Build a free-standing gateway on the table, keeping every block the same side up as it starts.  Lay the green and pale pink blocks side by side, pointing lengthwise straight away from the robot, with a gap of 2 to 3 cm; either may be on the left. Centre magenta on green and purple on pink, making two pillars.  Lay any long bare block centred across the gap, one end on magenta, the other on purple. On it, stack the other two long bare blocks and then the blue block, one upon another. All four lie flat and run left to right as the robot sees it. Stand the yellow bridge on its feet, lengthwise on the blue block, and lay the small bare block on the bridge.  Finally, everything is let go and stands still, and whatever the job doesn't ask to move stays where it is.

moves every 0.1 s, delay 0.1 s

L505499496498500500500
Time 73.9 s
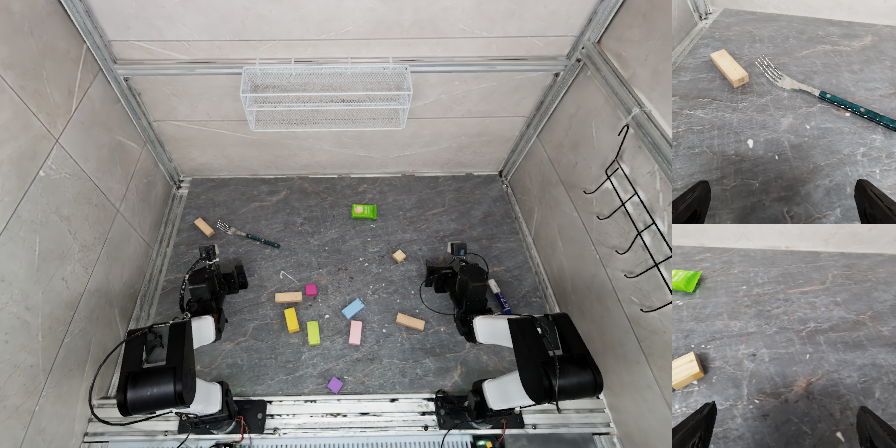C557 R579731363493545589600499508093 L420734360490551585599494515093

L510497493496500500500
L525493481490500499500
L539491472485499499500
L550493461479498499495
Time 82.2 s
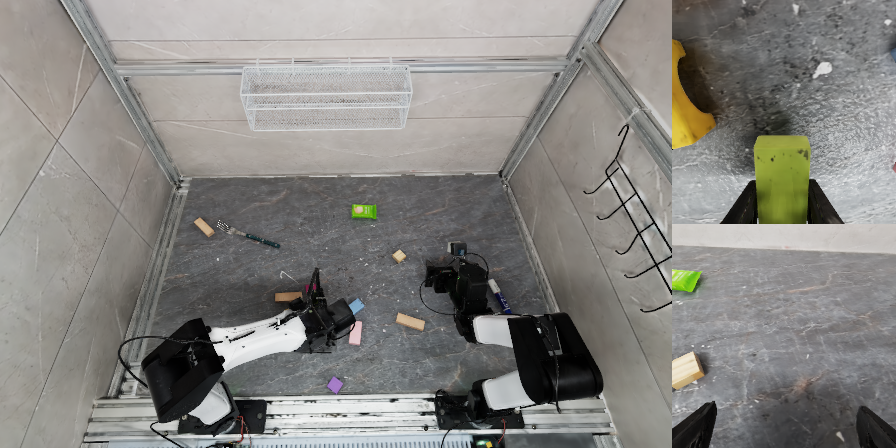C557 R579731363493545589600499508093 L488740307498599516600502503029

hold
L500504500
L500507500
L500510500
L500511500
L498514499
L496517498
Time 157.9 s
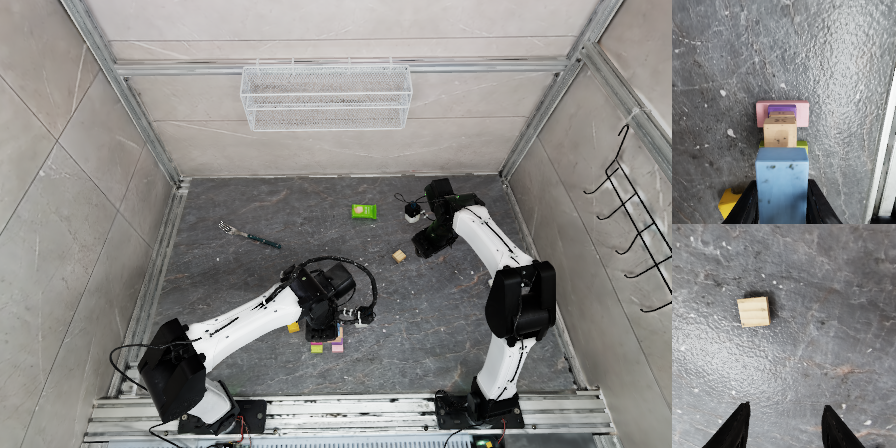C557 R564722369490599511584502554049 L493721311515599501503501400028

L498517500
L497516499
L498514500
L498512500
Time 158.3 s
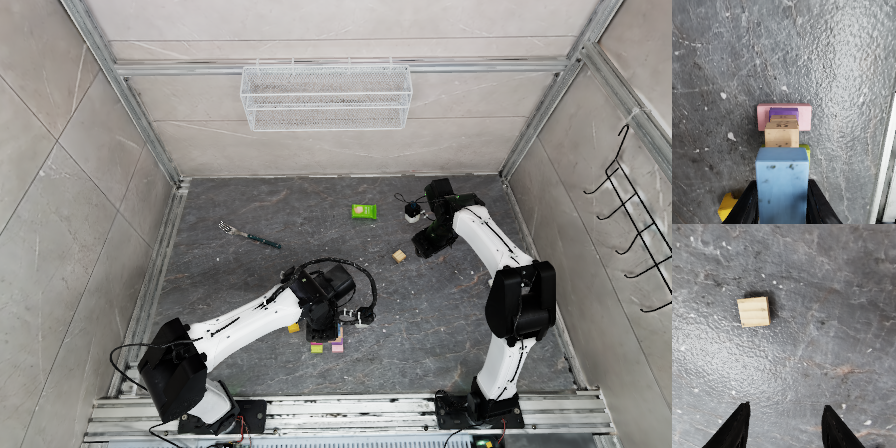C557 R564722369490599511584502554049 L493722312516599502503502400028

L497512499
L496512499
L496512499
L497510499
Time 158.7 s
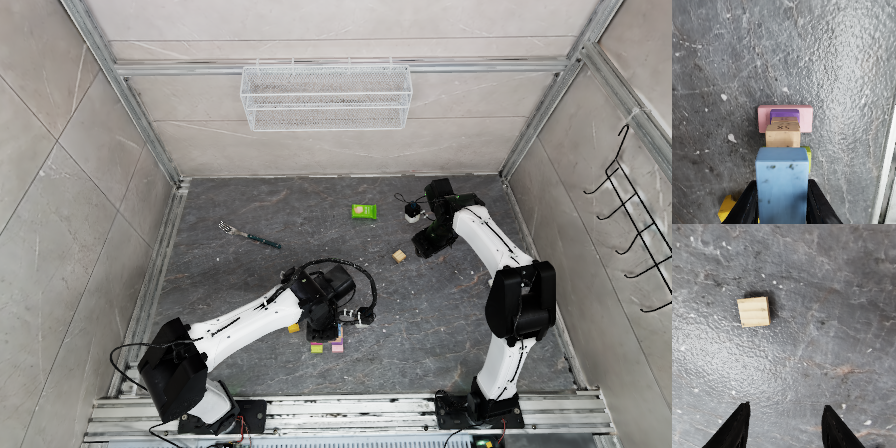C557 R564722369490599511584502554049 L493723312516599502503502400028

L499506500
L499505500
L499503500
L499502500
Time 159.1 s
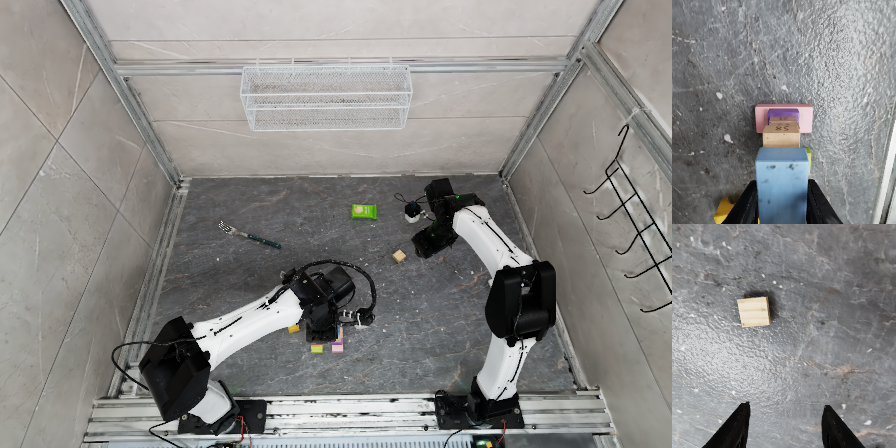C557 R564722369490599511584502554049 L493725311515599501503501400028

hold
hold
hold
hold
L500500500500500500526
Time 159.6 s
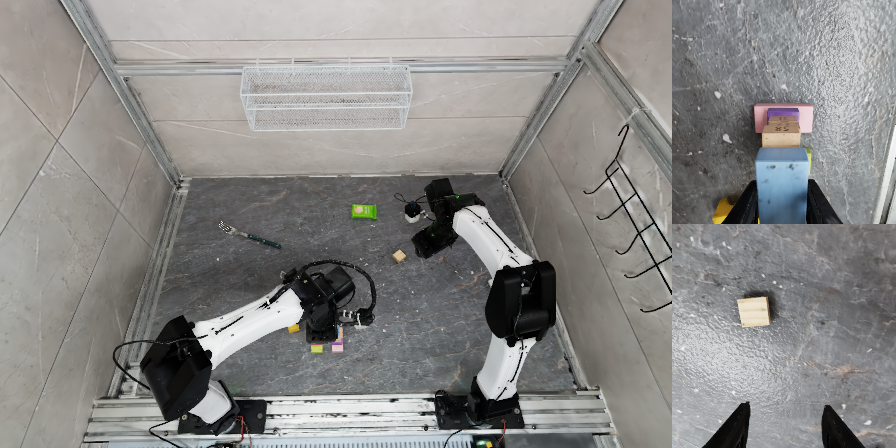C557 R564722369490599511584502554049 L493725311515599501503501400028

L500500500500500500526
L500500500500500500521
hold
hold
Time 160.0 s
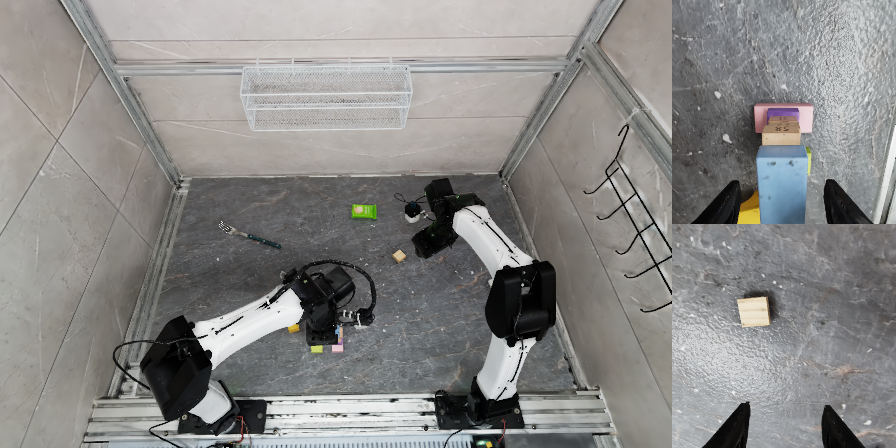C557 R564722369490599511584502554049 L493725311515599501503501400052

hold
L500495500
L500491500
L500476500
L500460501501499499500
L485452510501494499507
L465454517501489500507
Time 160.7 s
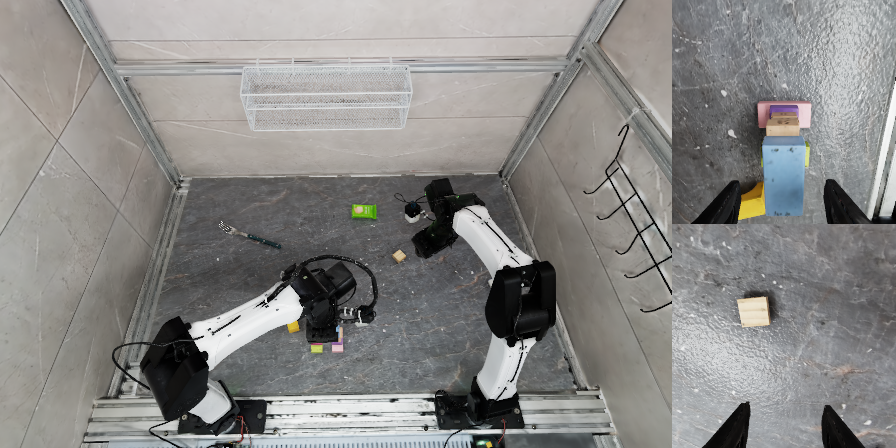C557 R564722369490599511584502554049 L493720312515599501504501400054

L445483522500485501516
L438508523500486500513
L447535518499489500514
L460548515500491500507
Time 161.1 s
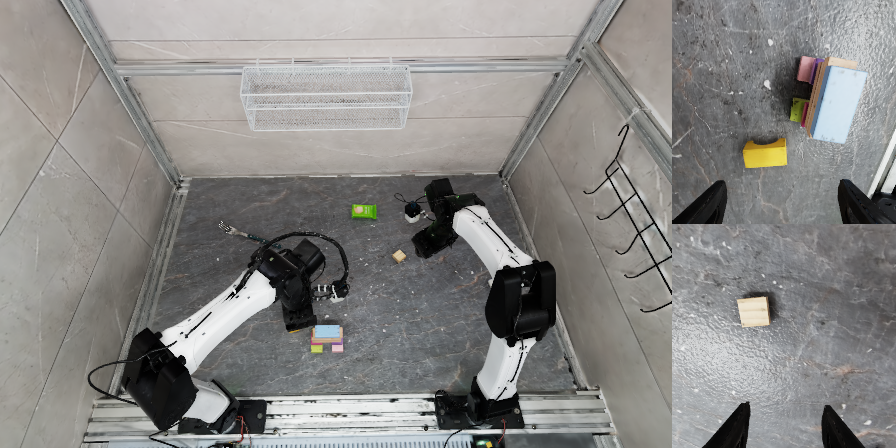C557 R564722369490599511584502554049 L476716320513599503524500403072

L482544514503495498500
L495537514505496496500
L503523513506498496500
L505515511505499496500
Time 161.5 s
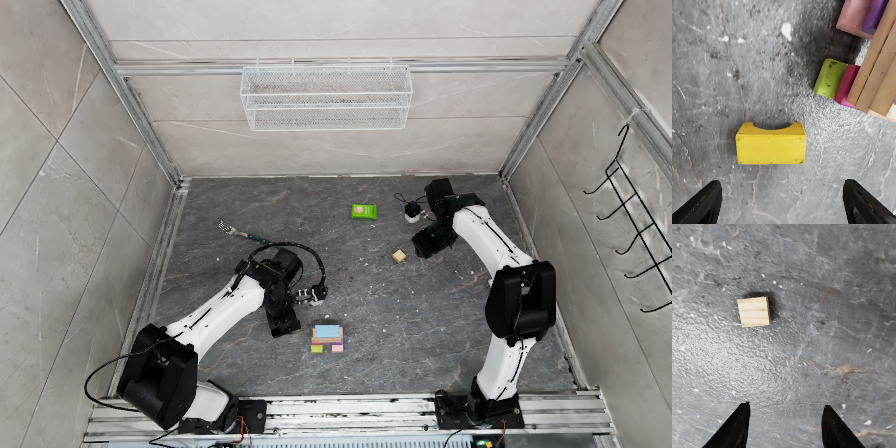C557 R564722369490599511584502554049 L467731321511599502533498405077

L506506508504500497500
L505502506502500498500
L503501503
L502501501
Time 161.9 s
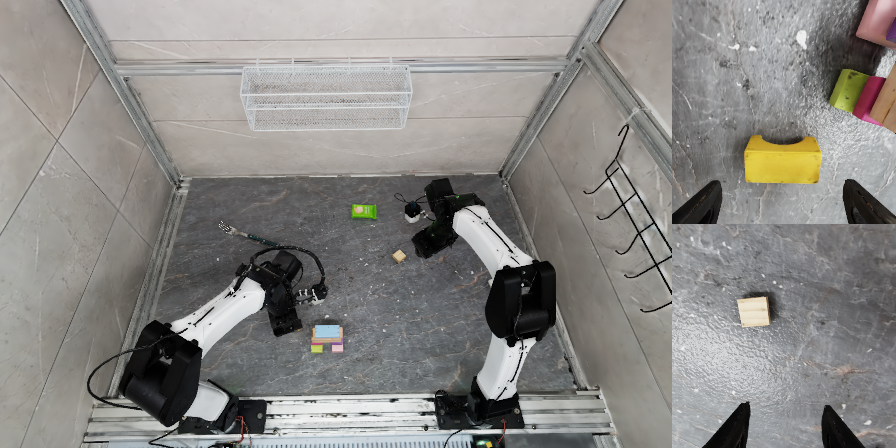C557 R564722369490599511584502554049 L468734323513599505533501406077

L502499501
L502499501
hold
hold
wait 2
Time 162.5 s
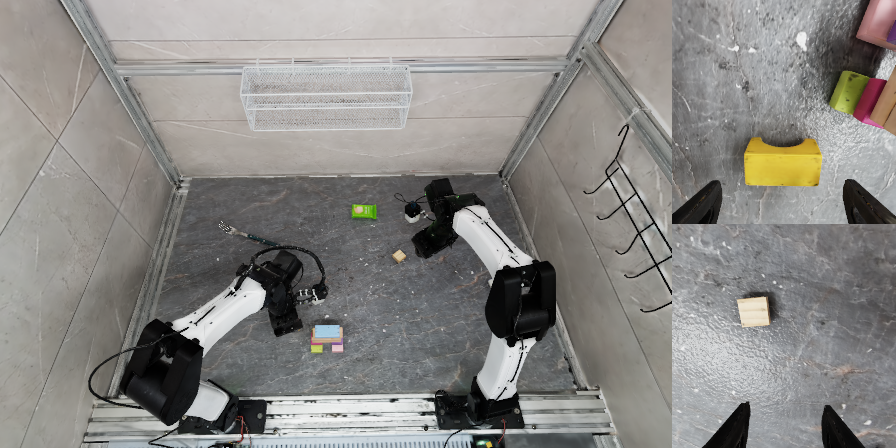C557 R564722369490599511584502554049 L468734324513599505533501406077

hold
L501504501501502499500
L501510501501504500500
L500516500500504500500
L499521498499504500500
